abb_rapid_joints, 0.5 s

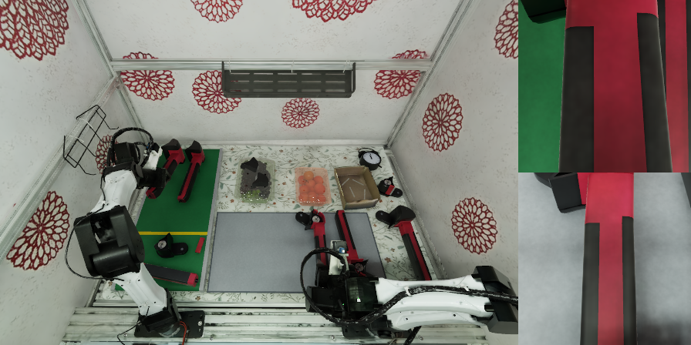R joints 85 57 32 -59 51 84, 144 -173 114, 80 -1 -60, -3 -100 -2, 58. L joints 19 102 81 -36 21 19, 445 391 157, 59 -19 -78, -16 -98 11, 36. Camera -133 32 892, 63 1 -77, 0 -100 -1
T_ROB_R: MoveAbsJ [84.9,57.4,31.9,-59.5,50.7,83.5], vmax, fine, tool0;
T_ROB_R: g_MoveTo 58.4;
T_ROB_L: MoveAbsJ [19.0,102.3,81.1,-36.3,21.3,19.0], vmax, fine, tool0;
T_ROB_L: g_MoveTo 35.5;

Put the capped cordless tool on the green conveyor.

T_ROB_R: g_MoveTo 57.7;
T_ROB_L: MoveAbsJ [23.8,111.7,76.3,-8.5,27.6,25.5], vmax, fine, tool0;
T_ROB_L: g_MoveTo 0.0;
